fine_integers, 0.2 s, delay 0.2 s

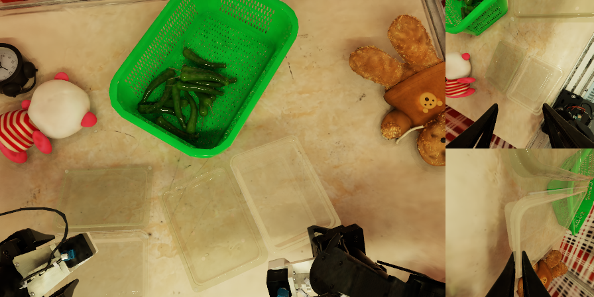R 165 -151 124, 54 19 -82, 82 13 56, 12. L 168 248 185, 29 -25 -92, -90 -40 -18, 72. Camera 152 4 749, 27 -3 -96, -12 -99 0
16529,-15083,12382,17453,21070,7368,1218,16807,24763,18495,25189,-17019,6020,7160

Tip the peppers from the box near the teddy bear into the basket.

14904,-17798,7512,16779,20465,5498,802,16807,24758,18509,25182,-17013,6028,7176
